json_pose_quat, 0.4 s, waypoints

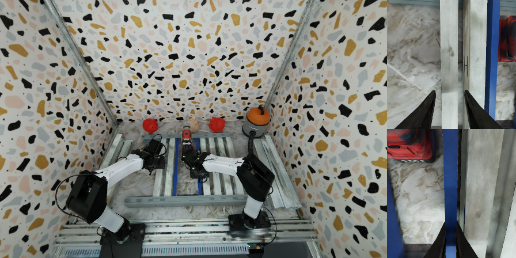R 250 -83 51, 26 -2 -97, -6 -100 0, 16. L 319 146 85, 38 -9 -92, -6 -100 7, 51. Camera -144 -22 891, 67 -5 -74, -9 -100 -1
{"right": {"position": [0.250, -0.083, 0.051], "rotation": [0.005, 0.991, -0.032, 0.131], "gripper": 0.016}, "left": {"position": [0.319, 0.146, 0.085], "rotation": [0.041, 0.979, -0.022, 0.197], "gripper": 0.051}}

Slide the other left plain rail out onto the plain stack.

{"right": {"position": [0.248, -0.084, 0.049], "rotation": [0.000, 0.992, -0.028, 0.127], "gripper": 0.000}, "left": {"position": [0.308, 0.150, 0.030], "rotation": [0.001, 0.992, -0.032, 0.125], "gripper": 0.052}}
